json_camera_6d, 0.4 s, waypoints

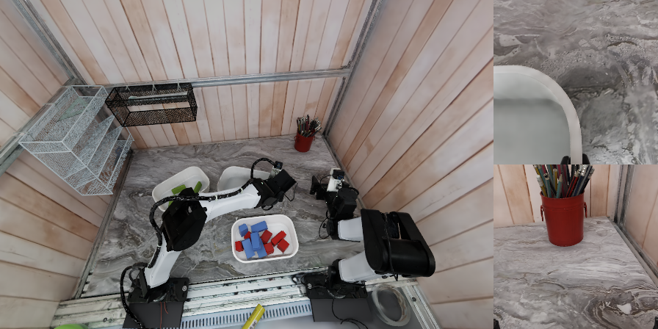R 330 60 812, 4 -65 76, 100 5 -2, 95. L 109 95 827, 17 -7 98, 95 26 -15, 6. Camera 805, -3 -63 -78
{"right": {"position": [0.330, 0.060, 0.812], "rotation": [0.028, -0.756, -0.655, 0.999, 0.050, -0.015], "gripper": 0.095}, "left": {"position": [0.109, 0.095, 0.827], "rotation": [0.249, -0.962, -0.108, 0.953, 0.264, -0.150], "gripper": 0.006}}

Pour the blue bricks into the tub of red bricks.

{"right": {"position": [0.330, 0.060, 0.812], "rotation": [0.028, -0.756, -0.654, 0.999, 0.050, -0.015], "gripper": 0.095}, "left": {"position": [0.102, 0.118, 0.861], "rotation": [0.313, -0.943, -0.110, 0.943, 0.322, -0.080], "gripper": 0.000}}
